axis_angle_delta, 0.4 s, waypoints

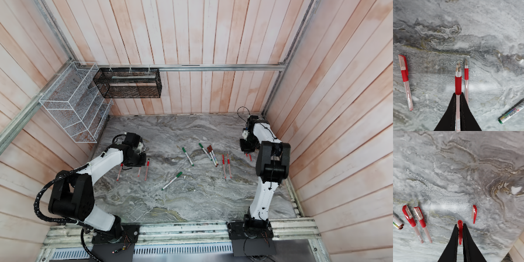R 385 -358 59, 2 1 -100, -4 -100 -1, 9. L 327 239 66, 28 -3 -96, -4 -100 2, 8. Camera -122 -56 889, 63 -2 -78, -3 -100 0

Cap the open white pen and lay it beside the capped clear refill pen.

right position: -1.9 11.6 2.9; rotation: 0.66 -0.08 -0.75 27.7; gripper: 0.0
left position: -3.1 -11.0 2.8; rotation: -0.63 0.21 -0.74 33.0; gripper: 0.0
